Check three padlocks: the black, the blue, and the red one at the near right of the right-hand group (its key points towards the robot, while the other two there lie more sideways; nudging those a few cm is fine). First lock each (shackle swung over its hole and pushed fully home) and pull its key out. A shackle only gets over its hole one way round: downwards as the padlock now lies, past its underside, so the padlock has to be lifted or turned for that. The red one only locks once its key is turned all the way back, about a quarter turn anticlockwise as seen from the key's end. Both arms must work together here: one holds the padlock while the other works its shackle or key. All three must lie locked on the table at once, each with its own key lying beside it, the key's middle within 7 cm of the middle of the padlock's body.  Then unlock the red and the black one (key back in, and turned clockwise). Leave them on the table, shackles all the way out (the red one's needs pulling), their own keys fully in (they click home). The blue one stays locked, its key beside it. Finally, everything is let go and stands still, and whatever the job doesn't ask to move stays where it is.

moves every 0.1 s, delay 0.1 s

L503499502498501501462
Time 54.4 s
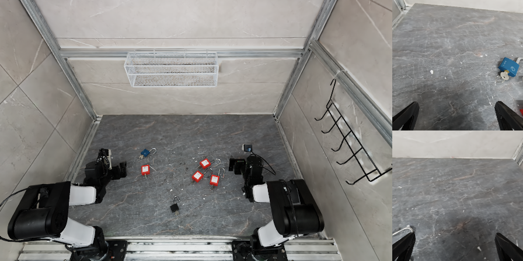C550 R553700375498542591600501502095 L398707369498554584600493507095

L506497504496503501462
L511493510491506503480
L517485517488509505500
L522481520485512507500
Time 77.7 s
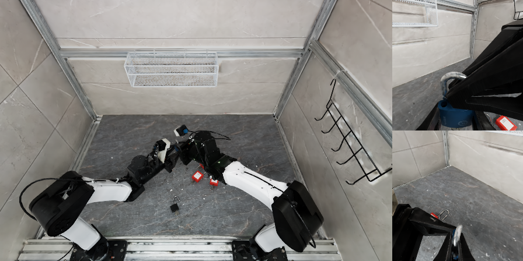C550 R477662365430537561567502575006 L478670366569504572573498431037

R514563485483501484495 L501488500504500498490
R514557485484504484495 L501482500505500497490
R515553485485506484495 L501478500506500496490
R515553486485508484495 L501478501506500496490
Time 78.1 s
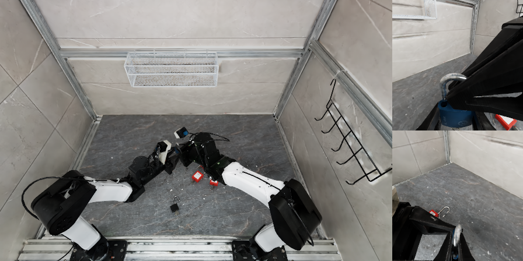C550 R477665365431539561567502575006 L478672366569507572572498431037

R517552488486510484495 L501478501506500496490
R517551488485507485495 L500479501506500496490
R517550488484504486495 L500479501505500496490
R516550487483502487495 L501479500505500495490
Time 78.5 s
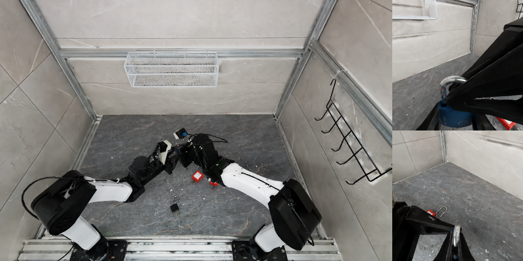C550 R477666365433539564569500572005 L478672366569507572573499431037

R515550486483500487495 L501479500505501495490
R510535488487500490495 L501479500505500495490
R507522491491499494495 L501480500505501495490
R505513494493500496495 L501480500505501495490
R506514494493500496495 L502482500504501495490
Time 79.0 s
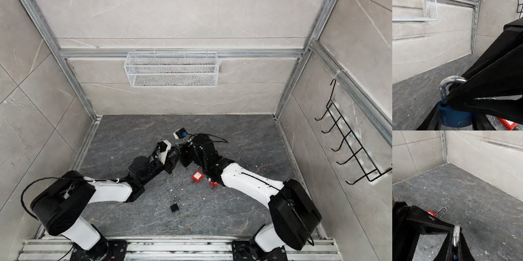C550 R477665365433538563568499573005 L478671366568506573573500432037

R505508494494500497495 L502484499503502495490
R504503495494501499495 L503486499502502495490
R503500496495501500495 L503488498501502495490
R503497496495501500495 L503489498501502495490
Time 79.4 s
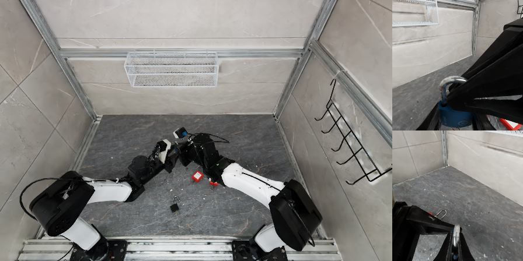C550 R476663365432536564568497574005 L478670366567504574574503432037

R502496497495501501495 L503491498500503495490
R502494497496501501495 L503492498499503495490
R502493497496501502495 L503493497499503495490
R501491498496501503495 L503494497498503495490
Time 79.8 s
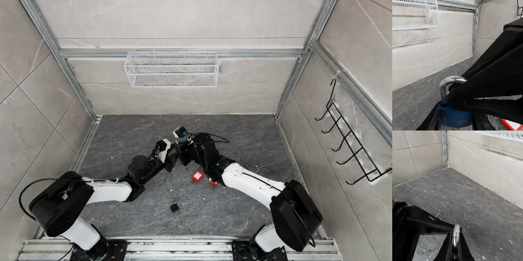C550 R476662365432534564567496574005 L478668367567503574574504433037

R501489498497501504495 L503496497498503495490
R501488498496501504495 L503497497498503495490
R501489498496501504495 L504497497497503495490
R501490498496501503495 L504497497497503495490
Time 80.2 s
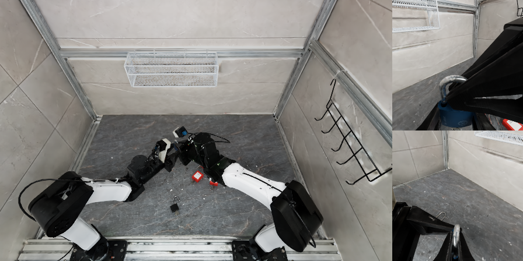C550 R476661365431533564567496574005 L478668367567502574574505433037

R501491498496502503495 L504498497497504495490
R501492498495502503495 L504498497497504495490
R501493498495502503495 L504498496497504495490
R501493498495502503495 L504498496497504495490
R501493498495502503495 L504499496496504495490
R501493498495502503495 L504499496496504495490
R504508496491502500495 L504499496496504495490
R506524494487502496495 L504499496496504495490
R507534492484502494495 L504499496496504495490
R510548489480501490495 L504499496496504495490
R514563485476500487495 L504499496496504495490
R516571483474500485495 L504499496497504495490
R515568483475498486495 L503499497497503496490
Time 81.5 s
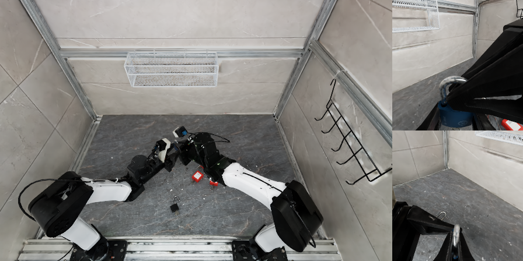C550 R476661365431534563566496575005 L478668367567503574574503433037

R514566483475497486495 L503497498499502496490
R514565483476500486495 L502496498500502496490
R515563483477503486495 L502494498501502496490
R515562484478507485495 L502494498502502497490
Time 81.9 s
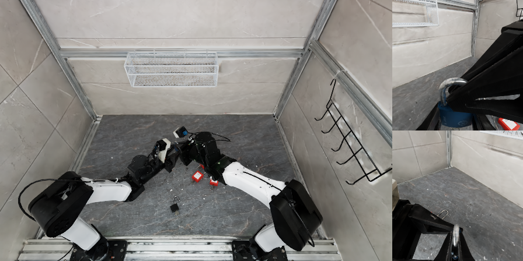C550 R476662365429536561564497577005 L478669366568504573573500432037

R516562485479509485495 L502494498502501497490
R516560486480511485495 L501494499503501498490
R518560488480514485495 L501494499503501498490
R518560487479510486495 L501494499503501498490
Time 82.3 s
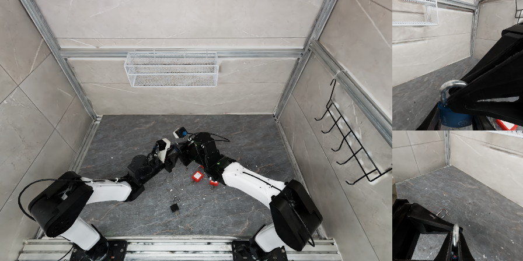C550 R477663365432536563567496574005 L478669366569504573573498431037

R518560487479506486495 L501494499503501499490
R518561486478503487495 L501494499503500499490
R516561484478502487495 L501494499504500499490
R512546487482501491495 L501494499504500499490
R509533490485501494495 L501493499504500499490
R506523493488501496495 L501494499504500499490
R506522493488501497495 L501494499503500499490
R505514494490501498495 L501494499503500499490
R504508495492501500495 L501494499503500499490
R503503496493501501495 L501494499503500499490
R503499496494501502495 L501494499503500499490
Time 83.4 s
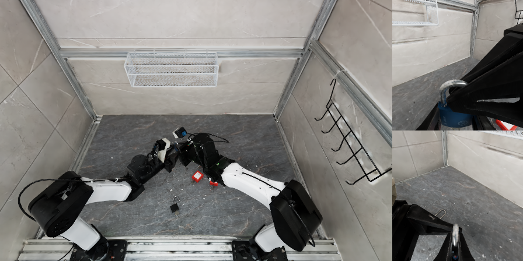C550 R476662365432536564568496574005 L478669366569504573573498431037

R502497497494501502495 L501495499503500499490
R502495497495501503495 L501496499
R501494498495501504495 L501497499
R501492499495501504495 L501498499
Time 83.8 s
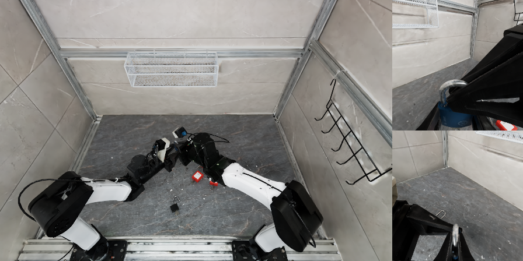C550 R476661365432535564567494574005 L478667366569502573573498431037

R501490499495502505495
R501489499496502505495
R501490499495502505495
R501491499495502505495 L502500499
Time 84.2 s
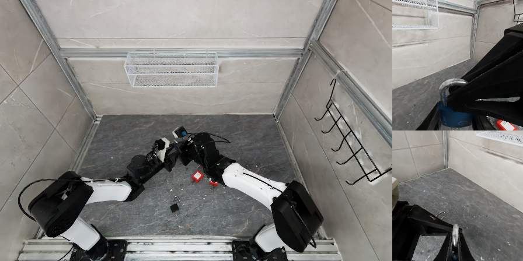C550 R476661365431534564567494574005 L478667366569502573573498431037

R501492499495502505495 L502501499
R501492499495502505495 L502501499
R501492499495502505495 L502501499
R501493499494502505495 L502501499
R501493499494502505495 L502501499
R501493499494502505495 L502501499
R501493499494502505518 L502501499
R501493499494502505518 L502501499
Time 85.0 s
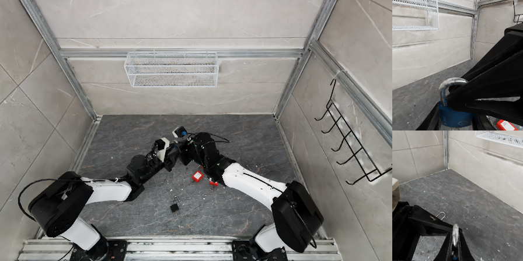C550 R476660365431532565567494574008 L479666366569500572572498431037

R501495499494502504514 L501503500
R500507493490500501500 L490511511498493505490
R501513492489500499500 L487516514497491506490
R502514492489500499500 L487516514497491506490
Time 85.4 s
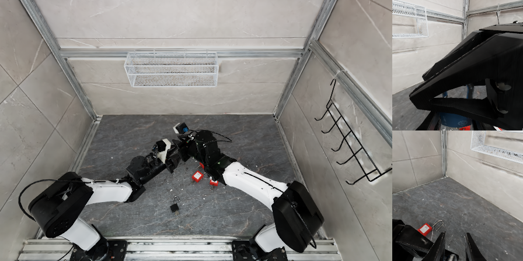C550 R476655367431526567568495573022 L482663362575495566566497425037

R506512488489500498500 L489516513497492506490
R511510485491500497500 L490516512496492505490
R521505478494498497514 L491515510496496505490
R529500471496496499514 L495514505496500504490
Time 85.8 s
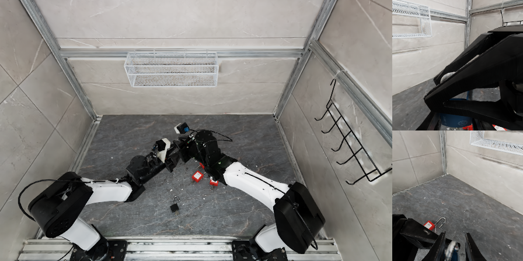C550 R478655365431529566569499572028 L480664364572497570570499428037

R531510473497489501507 L498512501497508503490
R527521479498483502500 L502509497498514503490
R517532487499478503500 L504508494498521503490
R507534488501474504500 L507509491498525503490
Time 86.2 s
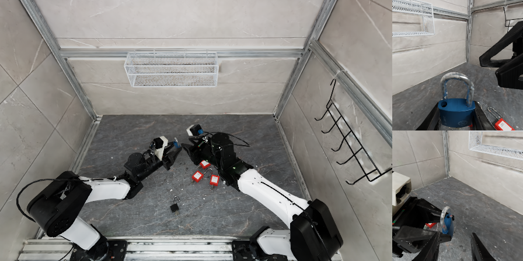C550 R489656362425526561564502577035 L478663367575497566566500425037

R501528489503471506500 L509513488497529503490
R500527489504470507500 L511517485496531504490
R501526488505470507500 L511521484495532505490
R502525486505470508500 L510520483495532504490
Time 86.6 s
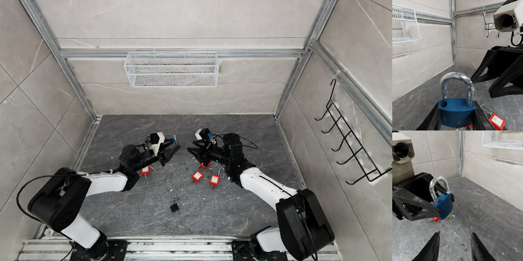C550 R492663363412518544545505589035 L478661366588496547547503412037

R503524485506470508500 L509520483494532504490
R504524485505470508500 L507521483493531504490
R503525485505471508500 L506521483493529504490
R500523486505471509500 L504521484492527504490
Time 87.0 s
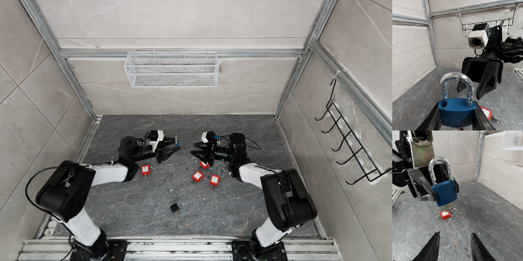C550 R494670364403508522523503597035 L479660365597496522522507403037

R491515487504477507500 L503522486491521504490
R486506488503483505500 L502523488490516504490
R484500489502488503500 L502523490489511504490
R485502491500491502500 L502522494489508504490
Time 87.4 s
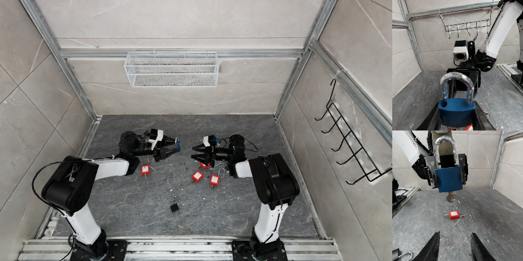C550 R492672363400500506506497600035 L480660362600497506506509401037

R487509494496493501500 L501523497489506504490
R489513495493496499500 L501524499488504504490
R490513497493497499500 L501525500488503504490
R489511497493498498500 L501525500488502504490
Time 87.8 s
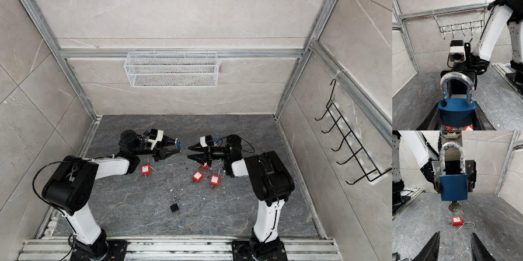C550 R488672361400498500500494600035 L480660361600498502502508400037

R489512499493499498500 L501521500489502503490
R492514499492500498500 L500514500492501502490
R495515501492501497500 L499507499496501501490
R497516502491501497500 L499503499
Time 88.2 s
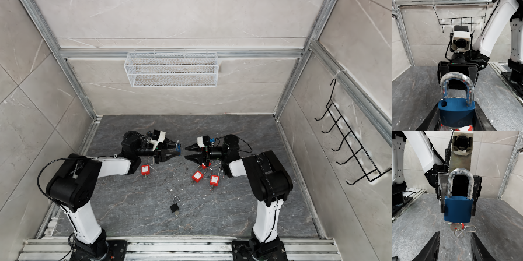C550 R486671360400497498499492600035 L480665361600501501501499400037

R498516502491501497500
R498516502491501497500
R498516502491501497500
R498515501492501497500
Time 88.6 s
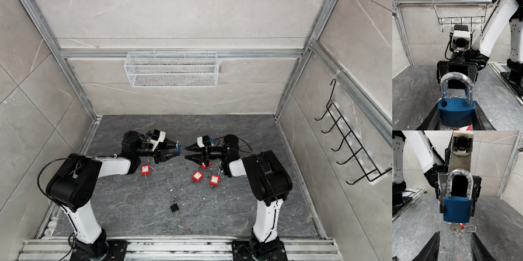C550 R485672361400498499499494600035 L480665361600501501501499400037

R499511500493501498500
R500507500496500499500
R500505499
R500503499
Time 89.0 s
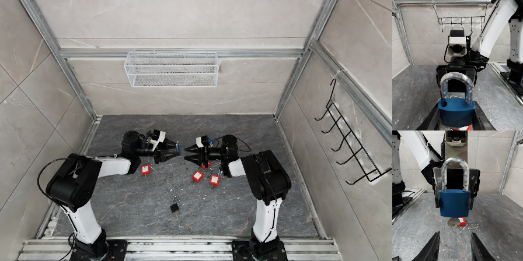C550 R485674361400500500500499600035 L480665361600501501501499400037

hold
hold
hold
hold
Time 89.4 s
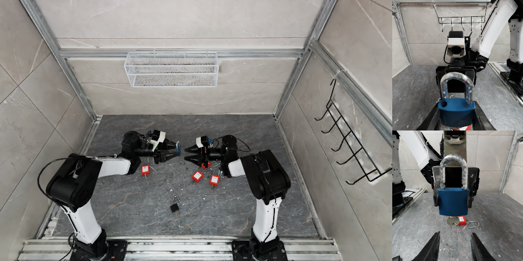C550 R485675361400500500500500600035 L480666361600501501501498400037

hold
hold
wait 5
R508500499501500500487
R515500499500500500487
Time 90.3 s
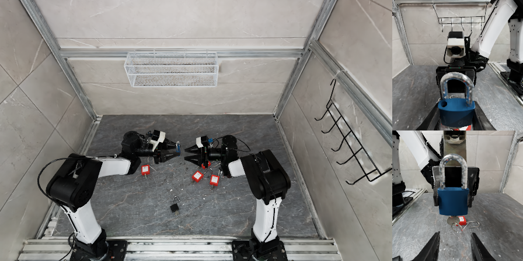C550 R485675361400500500500500600030 L480666361600501501501499400037

R526496498500503498493
R534489497501507497500
R527478493501513494500 L500500500500497500490
R514470489502517492500 L500500501500495500490
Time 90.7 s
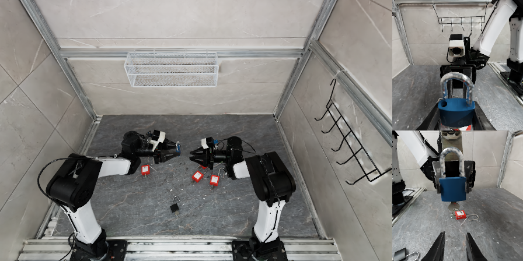C550 R494674360400502506506503600023 L480666361600501501501499400037

R503472490501521490500 L501499502500490499490
R497480493498524488500 L501494504502485499490
R497488497495526487500 L501490505503480499490
R499491499493528487500 L502484505505477498490
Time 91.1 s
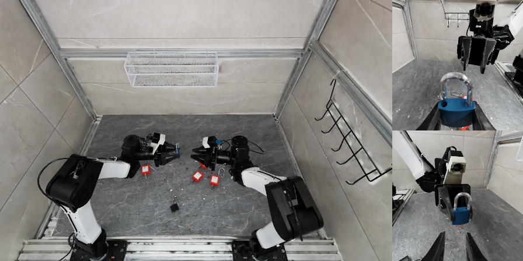C550 R492662354403509524524498597023 L479671362599503512513493401037

R502491499493529486500 L502480506506475498490
R504490499494530486500 L500482509506473498490
R504488501495531486500 L499482511507472498490
R505482504496531487500 L497482512507471498490
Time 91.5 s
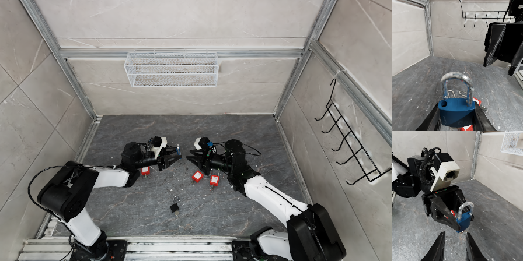C550 R489659350413522544545499590023 L480671361594505534534493406037

R508483509498525491500 L497481511507478498490
R507485514499522493500 L495479511508480497490
R503489516500519494500 L495477510508481497490
R499486516501517495500 L496478506508482497490
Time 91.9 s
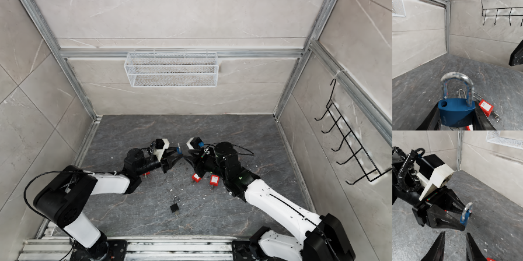C550 R488658350426533558561496579023 L480673364585507552552494415037

R497485514502513497500 L497475504508486497490
R500486515502510499500 L496474504509488497490
R500488514502507501500 L496474504508489497490
R497487513503504502500 L497476502508490497490
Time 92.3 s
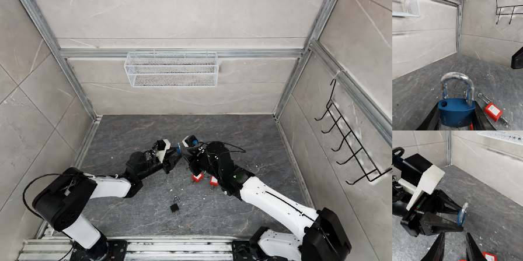C550 R486658353432537564567494574023 L479673365579507561562495421037

R495485512504503503500 L498476501508490497490
R494481511505502503500 L498477501507491497490
R495477510506502504500 L498476501508491497490
R496473509506502505500 L497474501508491496490
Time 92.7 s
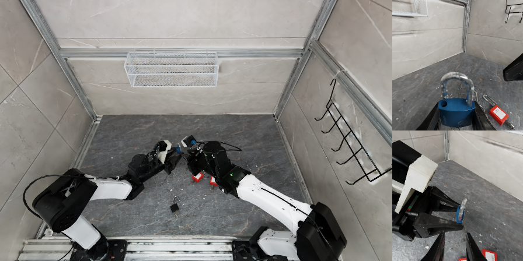C550 R486662354434540563567495574023 L480673365574508567567496426037

R497473507506502505500 L497475500508493496490
R497474507506501505500 L498474500508495496490
R497475507506501505500 L498473499508497496490
R497476506506501505500 L499472498508498496490
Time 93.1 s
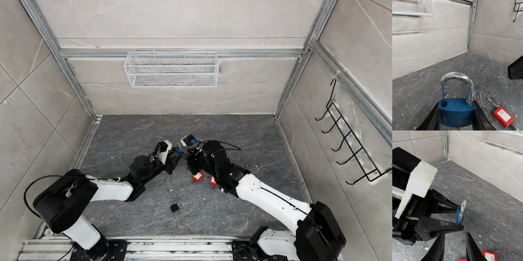C550 R485660355434539564568495573023 L479674366570509571571497430037

R498478506506501504500 L500472497508499496490
R499485504504501503500 L501475498507499496490
R500493502 L501483499505500497490
R501497501 L500492501503500499490
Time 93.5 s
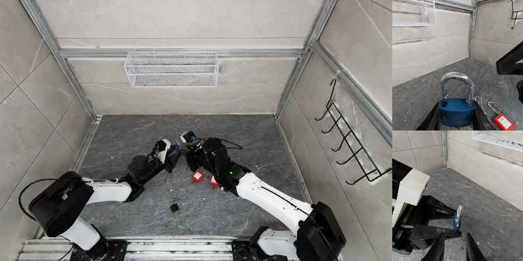C550 R485655356433534566568494573023 L479668365570502572572498430037

L500497501
L501498501
L501498501
hold
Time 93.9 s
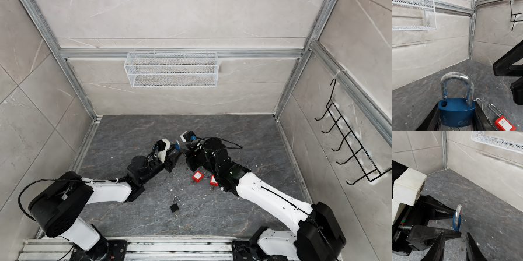C550 R485655356433533566569494573023 L479667365570501572572499430037

hold
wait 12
R497501504
R494501509
R489502514
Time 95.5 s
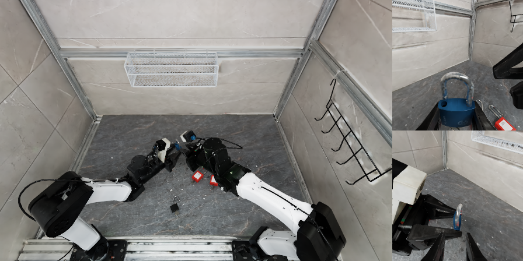C550 R484654357433533566569494573023 L479666365570501572572499430037

R485504516
R486507514
R487505512
R489502511
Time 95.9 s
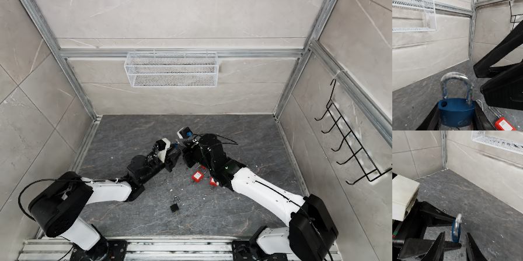C550 R481655360433534566569494573023 L479666365570501572572499430037

R489501511
R490502510
R492504508
R492504508
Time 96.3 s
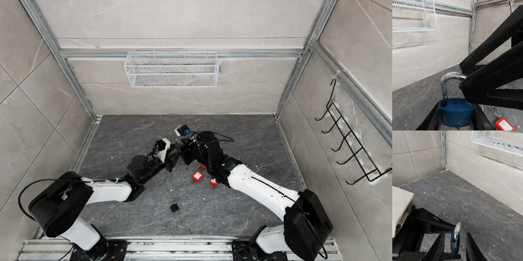C550 R479654363433534566569494573023 L479666365570501572572499430037

R492504509
R492504508
R494504507
R496505505
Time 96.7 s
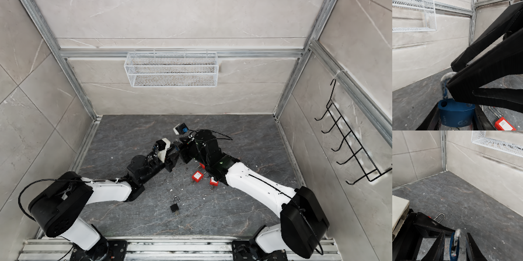C550 R478654364433534566569494573023 L479666365570501572572499430037

R496504504
R496504504
R496504504
R497504503
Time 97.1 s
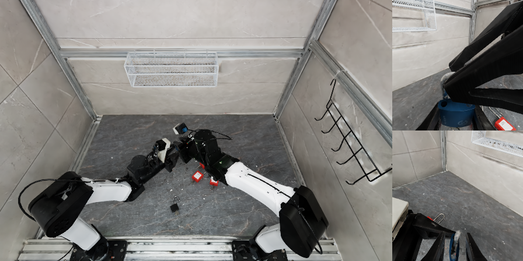C550 R477655365433534566569494573023 L479667365570501572572499430037

R498502502
hold
hold
R500500500501500500477
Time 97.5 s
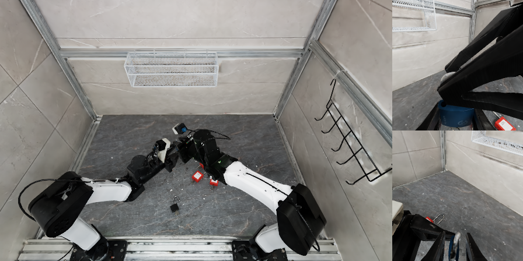C550 R477655365433533566569494572023 L479667365570501572572499430037

R500500500500500500477
R500501500500500500491
R501501500500500500495
R501501500500500500495
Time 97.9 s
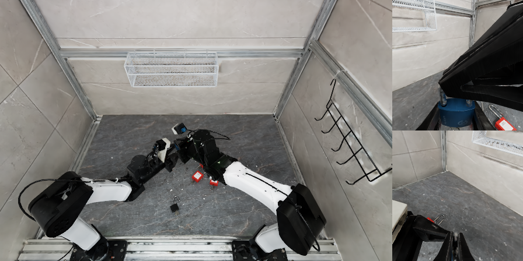C550 R476655365433533566569494573005 L479666366570501572572500430037

R500501500500500500495
R500502499
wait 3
R501507500499500499495
R502513499498500498495
R503523498496500496495
R504533497494500494495
R506545495490501491495
R508554493488500488495
R508554493488500488495 L500498499
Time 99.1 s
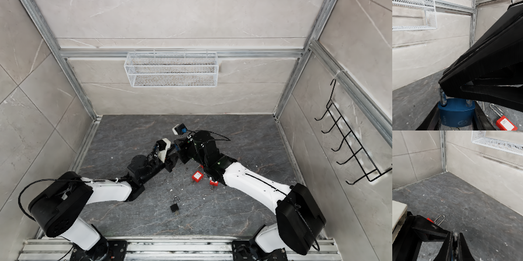C550 R476656365433532567569495572005 L479668366569503572572500431037

R510560491487500486495 L500496499
R511563489485500484495 L500494499
R512566488484500483495 L500493499502500497490
R512565487484500483495 L500492499502500498490
